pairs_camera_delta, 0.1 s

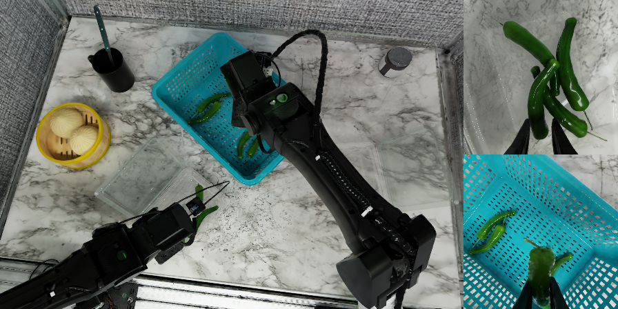R 52 -100 675, 0 -18 98, 100 8 2, 16. L -141 168 696, 14 0 99, 61 79 -8, 23. Camera 756, 0 -29 -96

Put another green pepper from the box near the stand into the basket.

R: position x=-32 y=-5 z=+71 rotation rx=-0.5 ry=+3.1 rz=+6.8 grip=-2 | L: position x=+0 y=-3 z=+10 rotation rx=-2.1 ry=-3.2 rz=+0.5 grip=-1
